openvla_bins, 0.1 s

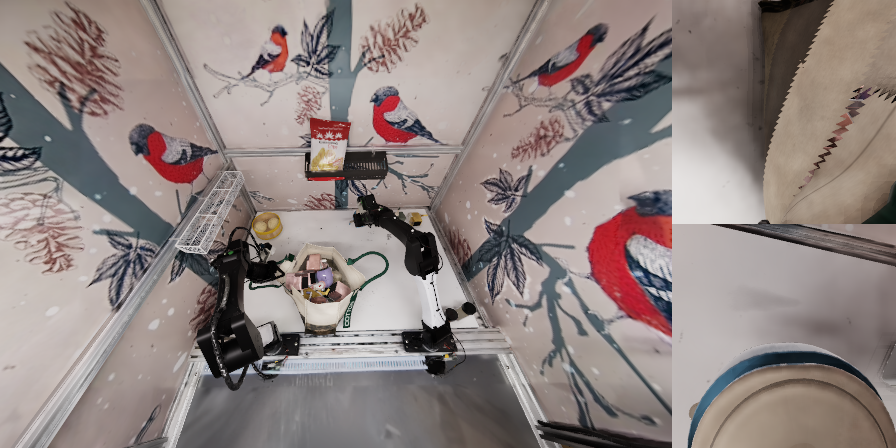R 132 -22 1025, -21 7 98, 95 -21 21, 61. L -224 204 760, 53 32 78, 84 -32 -44, 10. Camera 884, 0 -65 -76

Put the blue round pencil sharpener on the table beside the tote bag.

131 129 139 130 131 128 60 128 128 128 128 128 128 14
